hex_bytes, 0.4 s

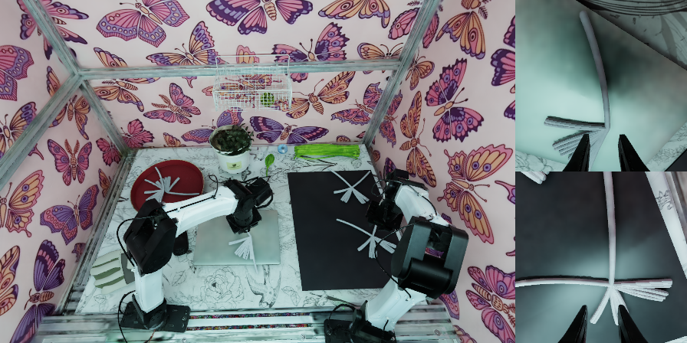R 402 812 398, 3 100 6, 86 0 -51, 27. L -56 812 398, 0 99 12, 88 -6 47, 27. Camera 881, -1 78 62, 100 2 0

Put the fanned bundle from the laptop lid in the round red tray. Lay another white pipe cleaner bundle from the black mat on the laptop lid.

86688281E7FF801807B2F80A81B80B87987078CB26
